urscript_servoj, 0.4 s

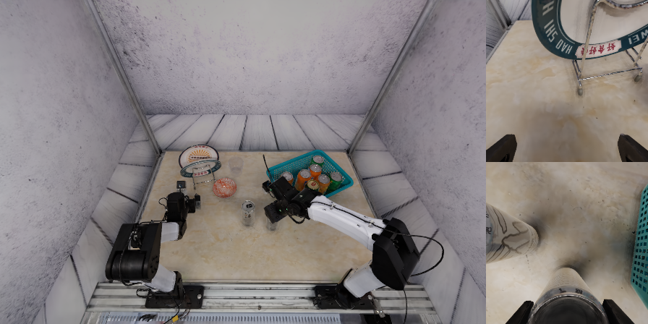R joints 42 89 66 -40 3 7, 289 -66 131, 38 25 -89, 55 -84 0, 57. L joints 1 88 24 35 -5 0, 384 325 81, 87 9 -48, 8 -100 -6, 88. Camera -125 53 898, 66 1 -75, 0 -100 -1
servoj([0.7269, 1.5597, 1.1457, -0.7012, 0.0604, 0.1188]) # right
rq_move(90) # right
servoj([0.0116, 1.5326, 0.4213, 0.6034, -0.0895, 0.0084]) # left
rq_move(0) # left

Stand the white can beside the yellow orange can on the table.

servoj([0.7270, 1.5407, 1.1008, -0.5748, 0.0709, 0.1224]) # right
rq_move(106) # right
